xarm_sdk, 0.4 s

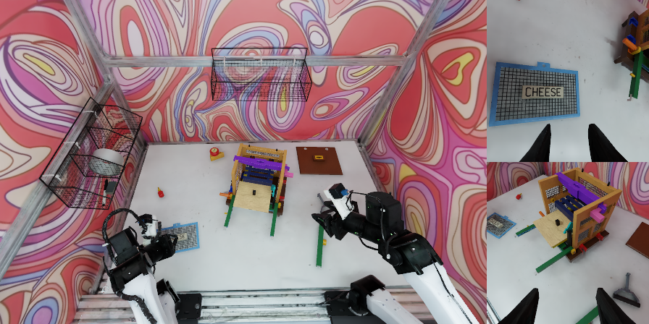R 211 -176 261, 64 56 -53, 65 -76 -2, 57. L 182 312 122, 66 -21 -72, 15 -90 41, 35. Camera -119 63 905, 63 -1 -77, -2 -100 -1
right.set_servo_cartesian([211.0, -175.7, 260.6, -178.1, -58.1, 38.9])
right.set_gripper_position(530)
left.set_servo_cartesian([181.6, 312.3, 121.8, 150.4, -34.2, 27.3])
left.set_gripper_position(323)

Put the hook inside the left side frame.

right.set_servo_cartesian([218.0, -176.2, 259.4, -178.5, -59.1, 37.9])
right.set_gripper_position(523)
left.set_servo_cartesian([161.9, 350.9, 88.3, 150.9, -25.3, 45.7])
left.set_gripper_position(333)
